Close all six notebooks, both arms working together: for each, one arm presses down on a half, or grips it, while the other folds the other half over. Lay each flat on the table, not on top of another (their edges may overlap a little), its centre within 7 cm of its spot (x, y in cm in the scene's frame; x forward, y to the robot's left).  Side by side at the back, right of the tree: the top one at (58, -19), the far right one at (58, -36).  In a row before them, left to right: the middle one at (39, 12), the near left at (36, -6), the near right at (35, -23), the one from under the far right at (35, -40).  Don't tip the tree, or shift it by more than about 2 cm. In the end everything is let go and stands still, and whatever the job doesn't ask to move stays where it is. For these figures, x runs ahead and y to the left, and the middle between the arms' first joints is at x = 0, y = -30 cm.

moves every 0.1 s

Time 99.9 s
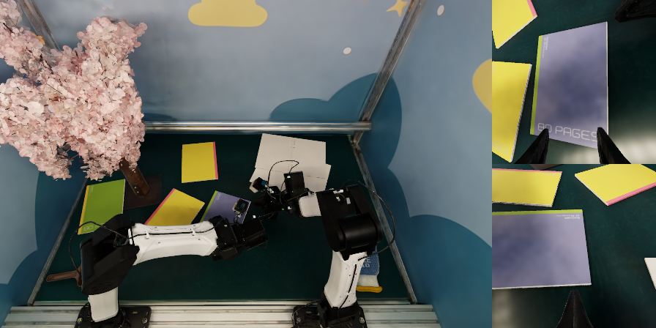C550 R505712379423555531538502593000 L483702349489577563590535473049

L500503500
hold
hold
hold
hold
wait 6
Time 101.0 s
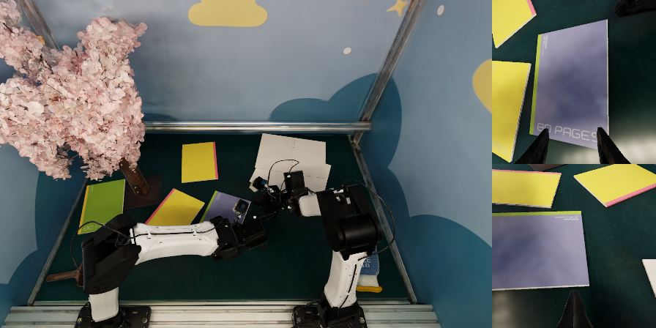C550 R505712379423555531538501593000 L483702349488577563589536473049

R509498506498505499514 L507502504497501497490
R517495513497509499507 L513504507495503496490
R527491521496514499509 L521509511491504493476
R533488526495518499500 L525513513488505492481
R531487524494517499500 L523514512488505492490
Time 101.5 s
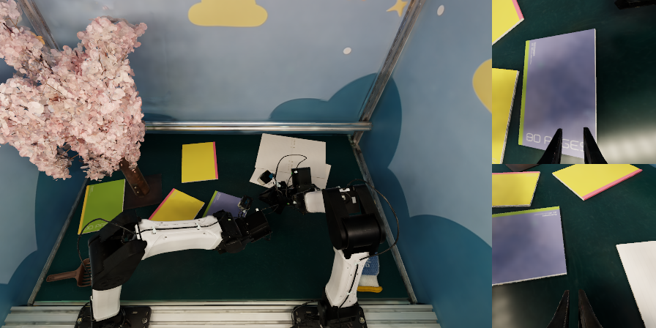C550 R513710386427557538549505587011 L488704353494581559591529470022

R532486524494518499508 L524516511487507491485
R533485525494519499508 L525516509486508490485
R530485522495517499500 L524515509487507490493
R532485524495518499508 L525516510487507489496
R534486525494519499507 L525517510486508489500
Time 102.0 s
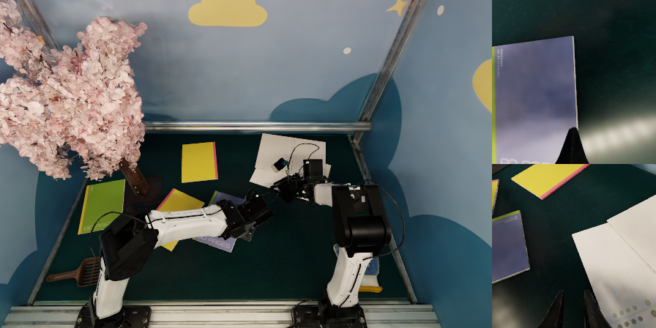C550 R526707396437561548567510574023 L495709358504588548591516463000

R531488523494518499500 L523516508487508490500
R533491524494519499508 L520515507489507490500
R534496523492520499508 L518513505490507491500
R532500520492518499505 L516510503491506492500
R535503522491519499508 L513511503494505493500
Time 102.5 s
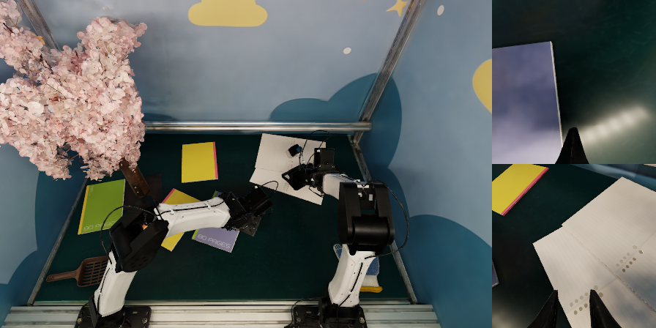C550 R538702406449564558581514557034 L500714362512592538590505457000

R536505522491520499507 L509513500496504495500
R532505520492518499500 L506513499497503496500
R534506521492519499508 L503516498497503497500
R535506523491520499508 L500518497496503498500
R533506521492519499505 L499518496496503499500
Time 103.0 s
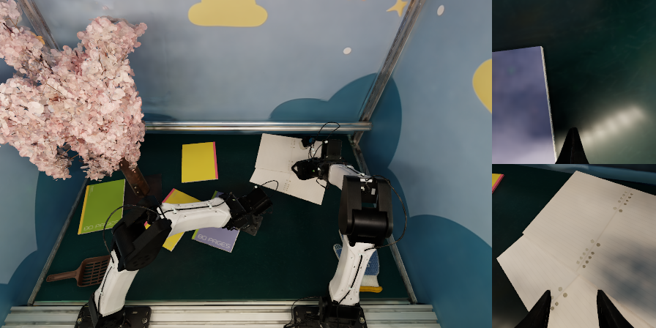C550 R550703416462569562591517537047 L502716362516591538590502456000

R535507521492520499500 L497519496496502500500
R537509521491520499500 L496520494495502500500
R534509520492519499500 L495520494495502500500
R536511521492520498500 L494517495496502500500
R536512520491520498500 L493513497496501500500
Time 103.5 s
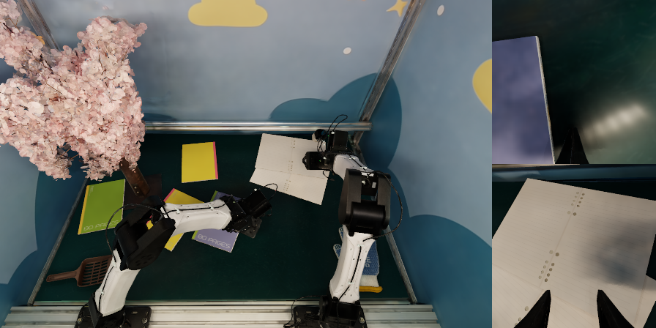C550 R563705426476574563597519515048 L501720362515592536590503456000

R533511519492519498500 L493510499497501500500
R536512519492520499500 L491508501497501501500
R538514518491521499500 L488508501
R535514517492519499500 L486508501498501502500
R532515514492518499500 L483508501
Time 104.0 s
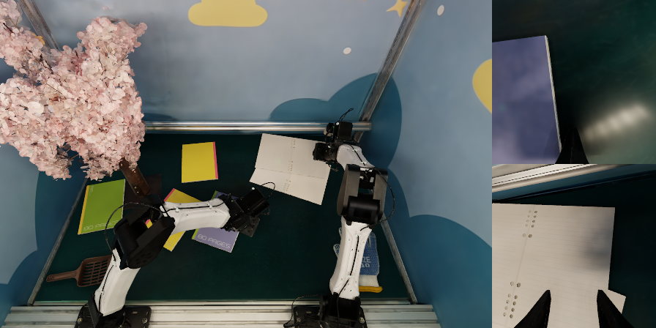C550 R576707436490578561598518492048 L499720363514592536590504456000

R529516511492517499500 L480507501
R520512507494513499500 L476507503
R513509501495509499500 L472507503497500501500
R507506496496505499500 L473507502496500502500
R505503498498504498500 L475507499496500502500
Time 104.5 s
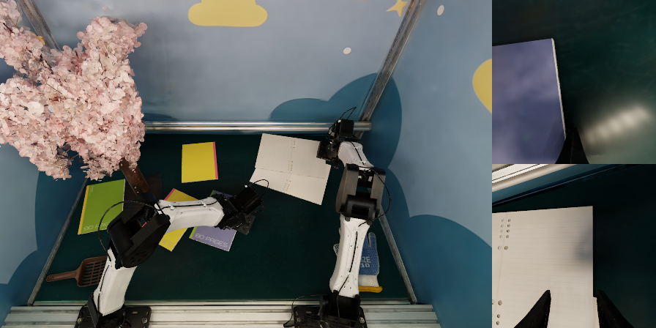C550 R581710438496582558597518481048 L495720365515591537590503457000

R504503499499503498500 L480507497496501502500
R504503500499503498500 L483506496496501502500
R503503500 L493502493496502501500
R502503500 L501498492496502499500
L501498492497502499500
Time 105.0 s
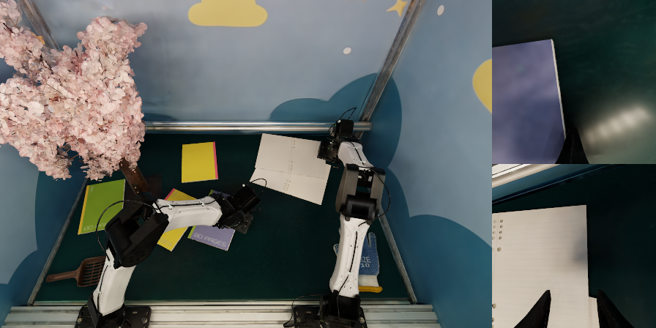C550 R582711438499582557596516478048 L494720366516591537590503456000

L504491491497502498500
L505487492497502498500
L505486493497502498500
L506483494498502497500
L506481495498502497500
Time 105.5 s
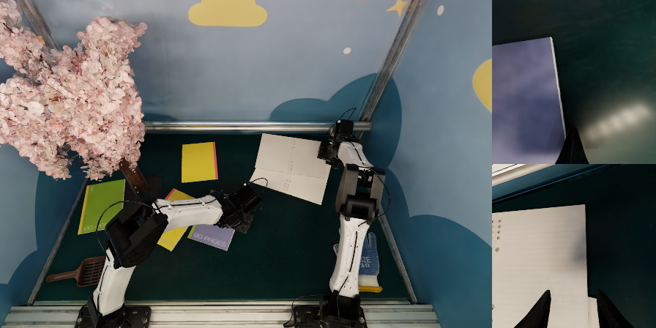C550 R582711438499582557596516478048 L494719365514592536590504456000

L506480495498501496500
L507478496499501496500
L507478496499501495500
L507476496499501495500
L506477497500501495500
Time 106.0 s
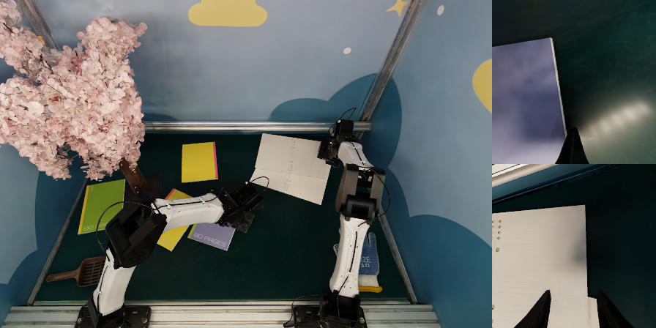C550 R582711438499582557596516478048 L494717365512593535589505456000

L507478497500501494500
L506481497500501494500
L506482497500501494500
L506483497500501495500
L506483497500501495500
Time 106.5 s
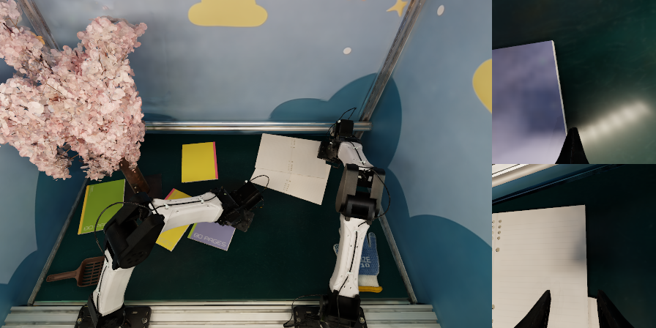C550 R582711438499582557596516478048 L494714364513593535589504455000

L506486498500501495500
L505491498499501496500
L503498499
L501502499
L500502500
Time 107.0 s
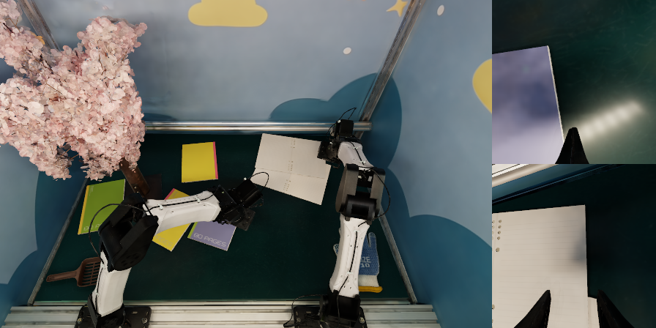C550 R582711438499582557596516478048 L496711364518592534589500454000

L500502501
L500502501
L500502501
L500502501
L500501501
L500501501
hold
L500502501
L499502501
L499502501
L499502500
L500502500
L500502500
L499502500
L499502500
L502501511503500499500
L504499522505501498500
L508497535508502496500
L509497545511503495500
L508497545511504495500
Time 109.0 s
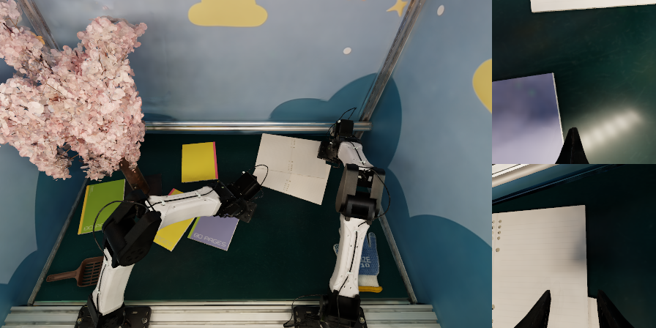C550 R582711438499582557596516478048 L498710373523589540589498454000

L510498545512505495500
L512497546513506495500
L513496545512506494500
L513497546512506494500
L514497547513506493500
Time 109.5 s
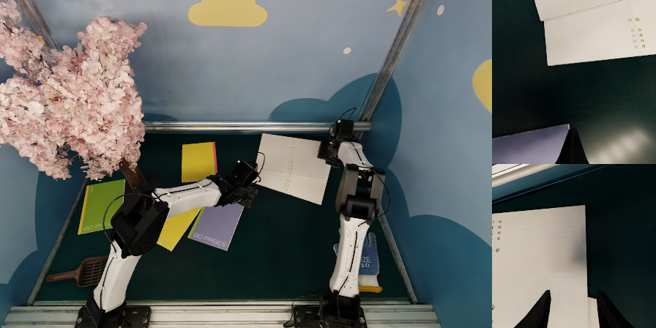C550 R582711438499582557596516478048 L501709390529581550587498452000

L514498544512506494500
L515499544512507493500
L515498545513507493500
L515497543512507493500
L515498545513506493500
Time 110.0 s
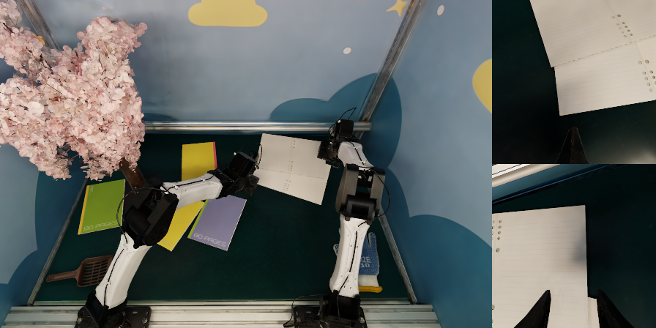C550 R582711438499582557596516478048 L505710407537572559586499448000

L516499546513507493500
L515499543513507493500
L513501540512507493500
L512501536511506494500
L512499533511506494500
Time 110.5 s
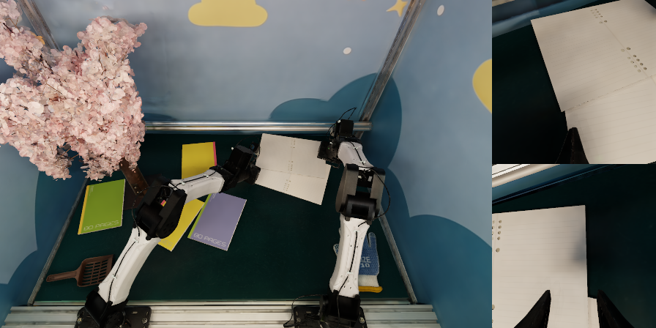C550 R582711438499582557596516478048 L509712422544561566584499445000

L511499528509506495500
L509499521508505496500
L507499517507505497500
L506499514506504497500
L506500513505504498500
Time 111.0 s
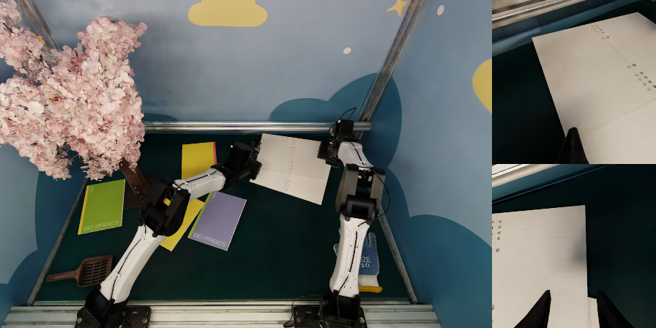C550 R582711438499582557596516478048 L511712429548555569582499443000

L505501513505504498500
L504502512505504498500
L503503511504503498500
L503503511504503498500
L503501508504503498500
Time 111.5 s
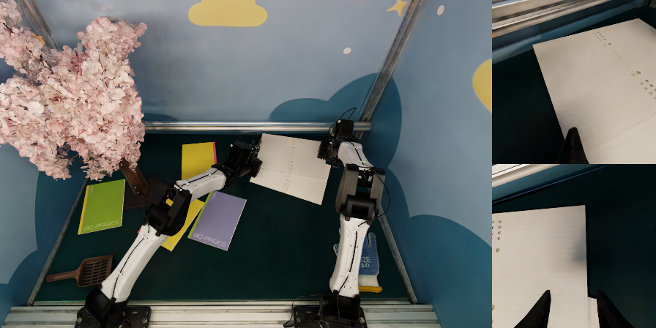C550 R582711438499582557596516478048 L512713433549552570582499442000

L502501505503503499500
L502500504503503499500
L502501503503503499500
L502501503503503499500
L502501503503503500500
L501502503
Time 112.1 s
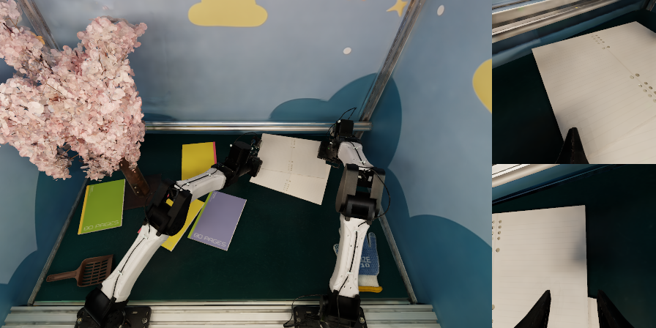C550 R582711438499582557596516478048 L513713434551550570581500441000

L500502502
hold
L501497501
L501498500
hold
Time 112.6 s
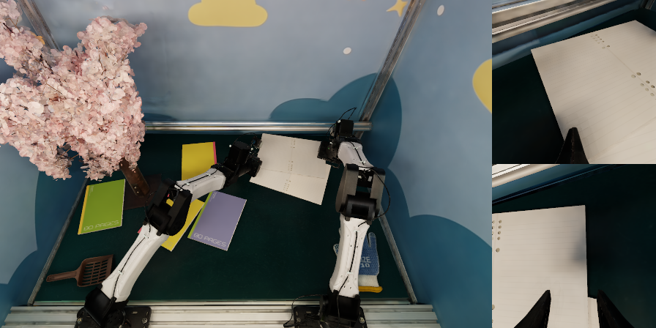C550 R582711438499582557596516478048 L513713434552549570580501440000

hold
hold
R499508504 L503506498499499499500
R499517508500499501500 L506513497498498498500
R499520507 L506516497
R500520503 L503518498
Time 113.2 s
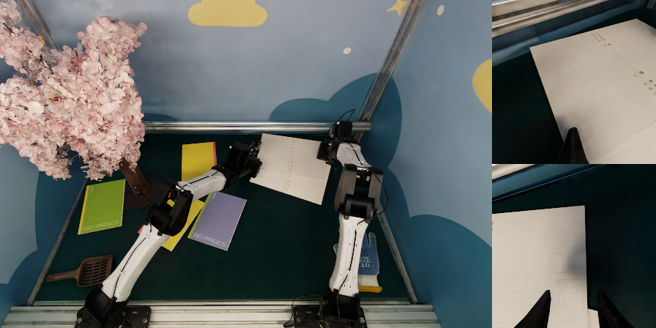C550 R583716440499582557596516478048 L513716435552549570580500440000

R498520497498499501500 L502515498
R498520494497499501500 L502510499
R497522490496499502500 L502513495498499500500
R496526487494499502500 L501521491495499502500
R495523488494499502500 L500528487493500503500
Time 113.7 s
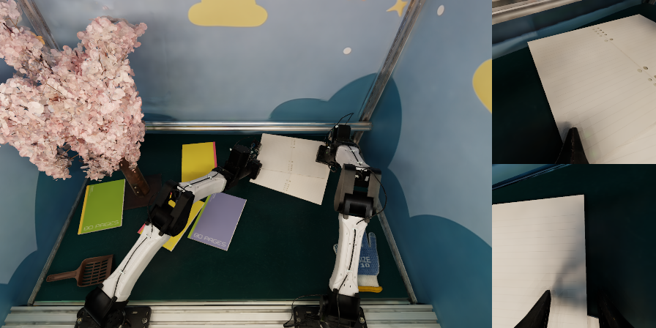C550 R582719439499583556596516478048 L513718435552549570580500440000

R496517491495499502500 L499535483491500505500
R490516491495499502500 L499543480489501506500
R485517492495498503500 L498549477487501507500
R486517492495498503500 L498550476487501507500
R482516493495498503500 L498550477487501507500
R478516493495497503500 L498550477487501507500
R478516493495497504500 L498550477487501507500
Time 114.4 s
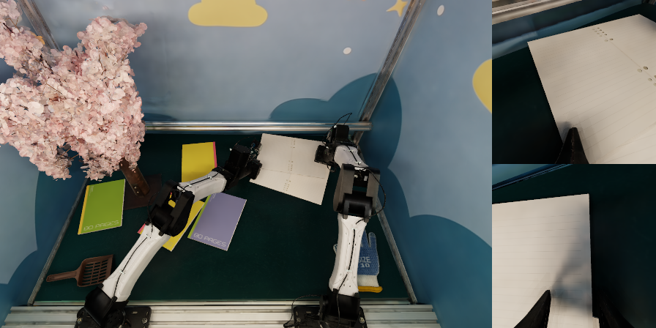C550 R581719440498583556596516479048 L513718435552549570580500440000

R478517492495497504500 L498550477487501507500
R480518491495497505500 L498550477487501507500
R481518491495497505500 L498549477487501507500
R479516492495496505500 L498548477487501507500
R477514493496495505500 L498548477487501507500
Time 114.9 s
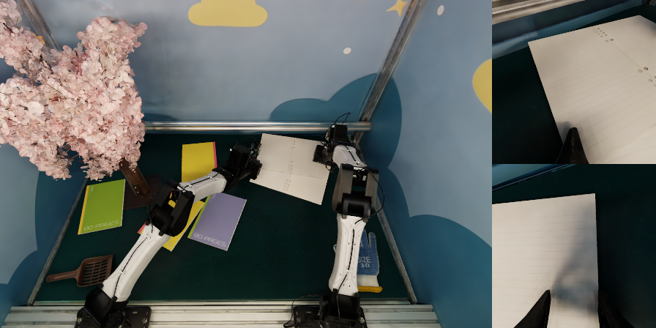C550 R580719440498583556596517479048 L513718435552549570581500441000

R475513494496495506500 L498548477487502507500
R475513494496495506500 L497548477487502508500
R475513494496495506500 L497548477487502508500
R475513494496495506500 L497548477487502508500
R475513494496495506500 L498548477487502508500
R476513494496495505500 L498548478487502508500
R477513494496495505500 L498547478487502508500
R477513494496495505500 L498547478488502507500
R477513494496495505500 L498547478488502507500
R476513493497495512500 L498547478488502507500
R474513493498495519500 L498548478487502508500
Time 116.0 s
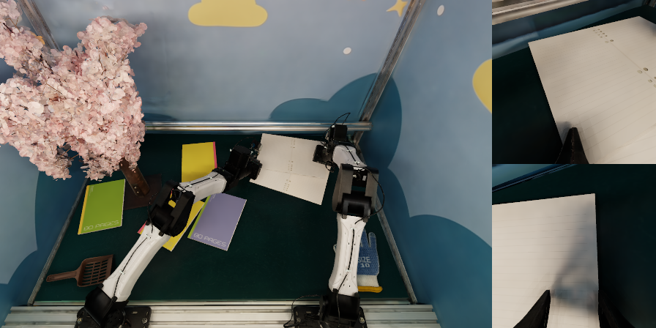C550 R580719440497582557596518478048 L513718435552548571581500441000

R473512493500495526500 L497548478487502508500
R473511492500494531500 L497548477487502508500
R472507492501494531500 L498547478487502508500
R472504492501493531500 L498547478487502508500
R472497494503492529500 L498547478487502508500
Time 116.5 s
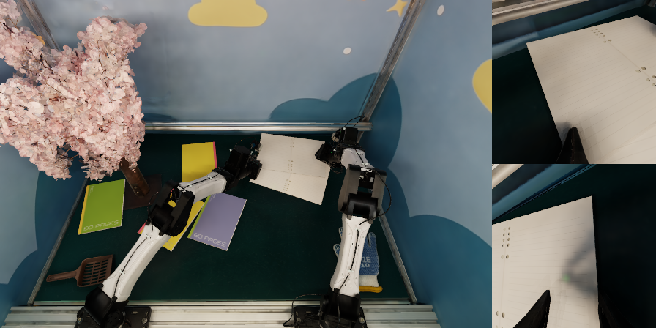C550 R580718442478575563588543479048 L513718435552548571581500441000

R471491496504491528500 L498547478487502508500
R471487496503492524500 L498547478487502508500
R471484495502492522500 L498547478487502508500
R470478495502492518500 L498547478487502508500
R469474495502491516500 L498547478487502508500
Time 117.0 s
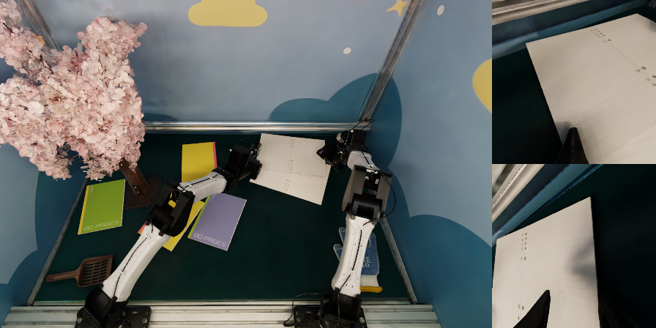C550 R581715442467568566579558480048 L513718435552548571581500441000

R467468495501491514500 L498547478487502508500
R465460495501491513500 L498547478487502508500
R464454497502493510494 L498547478487502508500
R463450499502494508494 L498547478487502507500
R460446500502495504489 L498539481489501506500
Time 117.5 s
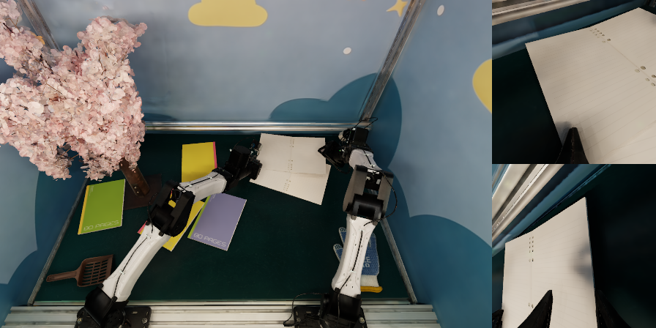C550 R581712442466566566576561478042 L513718435552548571581500441000

R457445501502496500492 L499531485491501505500
R453447502501496496488 L499524488493501504500
R455452501500497493492 L499518492495500503500
R463451503501498490488 L499512495496500502500
R456444506503497489492 L500506497497500501500
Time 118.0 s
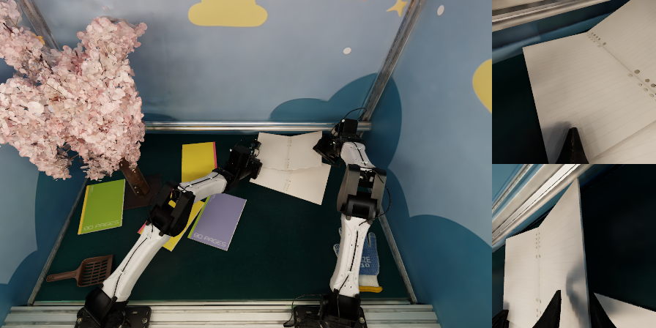C550 R571707442472574561581553473025 L513717435551547572581500442000

R459442508505495492486 L500507496497500501500
R476447508509496494490 L501499497
R500459504508499496494 L501495496
R515470500507501497500 L501492497
R517472500506502497487 L501490497
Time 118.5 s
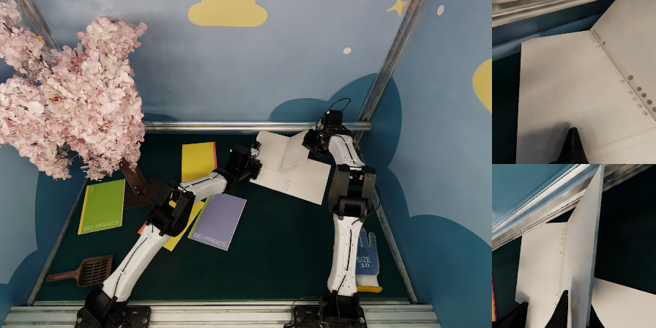C550 R559701444469574560583552479010 L513718435551547572582500442000

R516471500506502497487 L501487497
R517472500506502495493 L501484497
R521478500506501491500 L500481497
R520477500506500490500 L500478498
R520477500507500490500 L500478498
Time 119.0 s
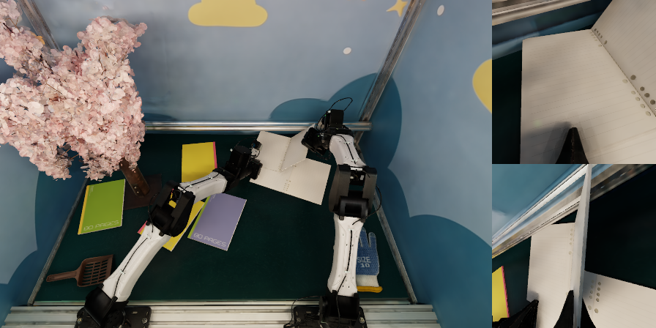C550 R558699444466572560580556478003 L513718435551548571581500442000

R520477500507500490498 L500478498
R520478500506500490498 L500478498
R519481502506500491498 L499478499
R517486504505500493499 L496479501
R514489505505501495499 L495479502
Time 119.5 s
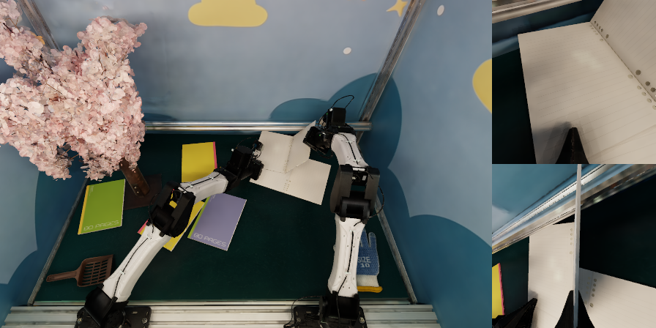C550 R560696442468573561583552481002 L515717433552549570580499440000

R512491506504502497499 L495479503
R511492506504503498499 L495480503
R509493507504504499499 L497480503
R506494507503504500499 L499480504503499499500
R503495507503503501499 L501480505504499498500
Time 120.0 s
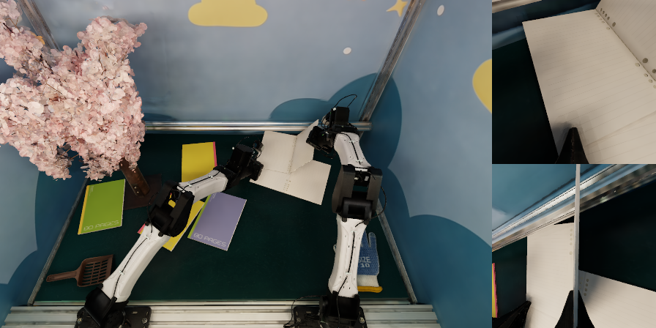C550 R563695442471574561586548482002 L514718432551554567580499440000

R499496507503503501499 L502480506505499497500
R497496507503503502499 L502481507505499497500
R496496507503502502499 L502482506505500497500
R496496507503502502499 L503484506505500497500
R496496507503502502499 L502488505504500497500
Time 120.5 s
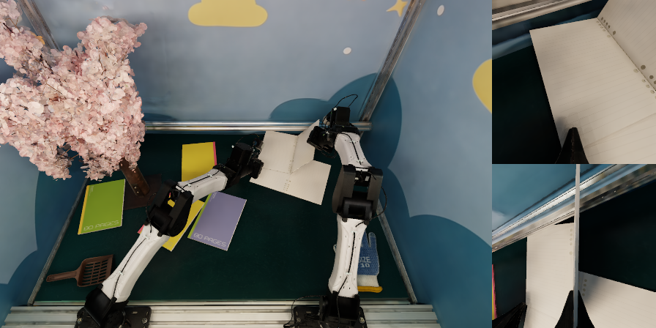C550 R564695442472574562585548481002 L514714433551551569581499441000

R496496507503502502499 L501493504
R496496507503501502499 L500497502
R496496506503500501499
R496496506503500501499
R496496506503500501499
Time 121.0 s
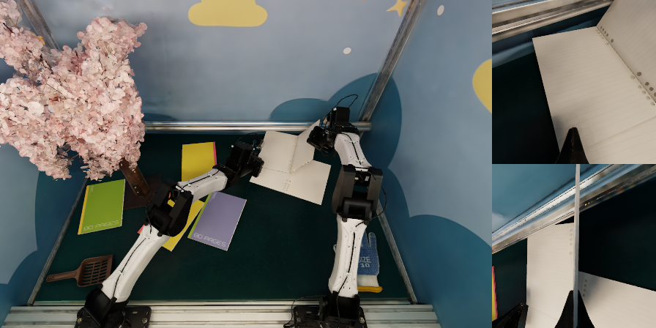C550 R564695442473574562585549480002 L514712434552549570581499441000

R496496506503500501499
R496495506503500501499
R496495506503500501499
R496496506503500501499
R496496506503500501499 L501502499
R487493498503500499499 L491499493500504501500
R478491490502499498499 L481497487500509500500
R465487484501499496499 L471496481500513500500
R453487480499497496499 L468493481502516499500
R442489477497495497499 L470494479503519498500
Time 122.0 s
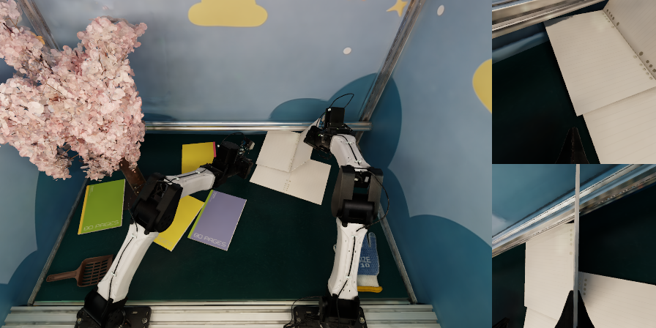C550 R561690440484572567588541477002 L503710429557551565576498435000

R449495480496494501499 L485499482502516499500
R448502477494494501499 L488504478502518499500
R447508474492494501499 L486509474501519499500
R440511469491494500499 L477514468500521500500
R446512471490493501499 L484510476501517500500
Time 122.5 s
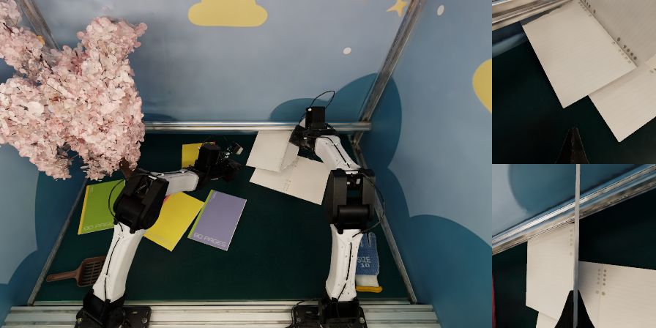C550 R547686436489571569591535478002 L492711422567550555564497423000

R447514469489493501499 L481509479502517499500
R449517468489494500499 L481511475502518499500
R445519464488494499499 L477516468500521499500
R453519466488494500499 L483515474500517499500
R453522466487494500499 L484516476500517499500
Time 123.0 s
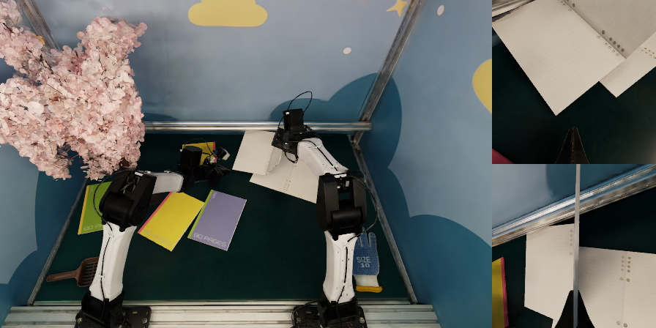C550 R532684432491571570593531480002 L481713418575548545553498415000

R457526465486495499499 L486517473500517499500
R460527470484497491499 L492519475500515499500
R461526474482497484499 L497521480499511499500
R461527479481497479499 L501523484498508500500
R465537482479497475499 L503529484496506501500
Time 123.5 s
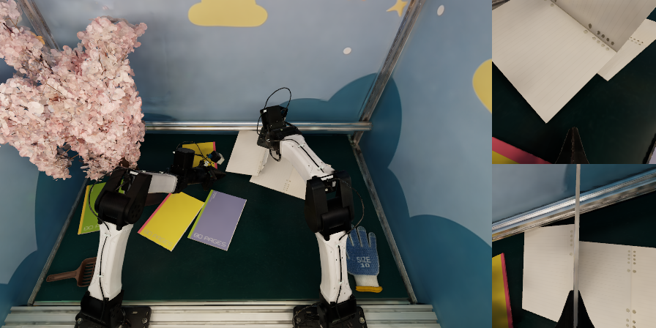C550 R521681430504573569596517476002 L478714414580546539544500410000

R464542483482491480514 L501537482492504502500
R463541482485485485511 L499543480490503503500
R462541482487478490522 L499543480490503503500
R463544486488475491513 L499541481490503503500
R459552489488471492521 L502525485494504501500
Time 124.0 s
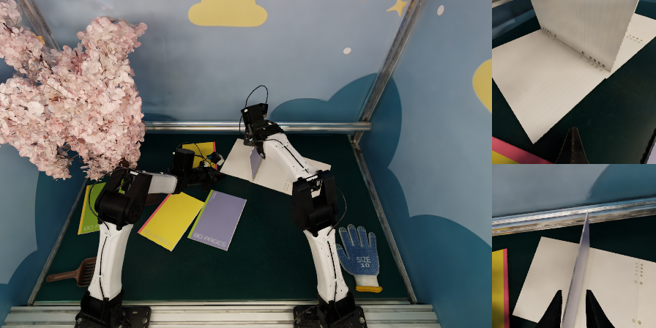C550 R510679433505568573599505489028 L478715414580547539544500410000

R455563489488468493514 L504510489497505499500
R460568484484473494518 L504511489497505499500
R468568479482480494511 L504511489497505499500
R466571481483478495506 L502508488497504500500
R471566480483481495500 L502508488497504500500
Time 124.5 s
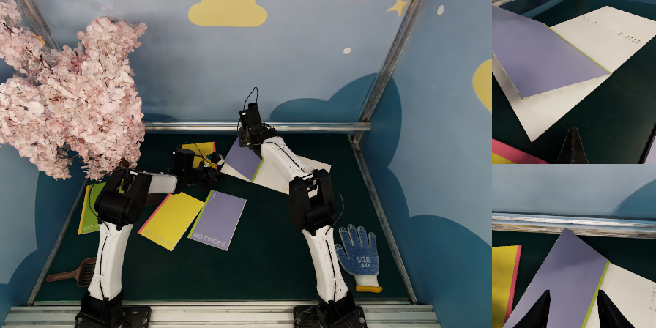C550 R503681437494563577600501507049 L478715413580546538543500410000

R474566478482483496500 L502509488497504500500
R479565475480486495500 L502510488497504500500
R471572477482481495500 L501507486497504500500
R473571477481482495500 L501508486496504500500
R475571476481484495500 L501508487496504500500
